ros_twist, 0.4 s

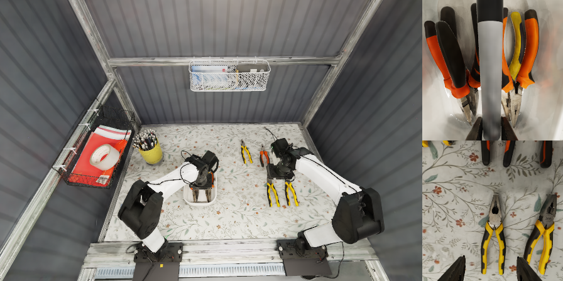R 293 -236 113, 18 -1 -98, 0 -100 1, 51. L 267 121 79, 14 -2 -99, -2 -100 1, 16. Camera -89 76 884, 62 -1 -78, -2 -100 -1

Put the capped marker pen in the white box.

right_twist: {linear: {x: 0.000, y: 0.000, z: 0.000}, angular: {x: 0.00, y: 0.00, z: 0.00}}
right_gripper: {position: 0.052}
left_twist: {linear: {x: -0.018, y: 0.012, z: -0.033}, angular: {x: 0.06, y: 0.07, z: -0.02}}
left_gripper: {position: 0.000}
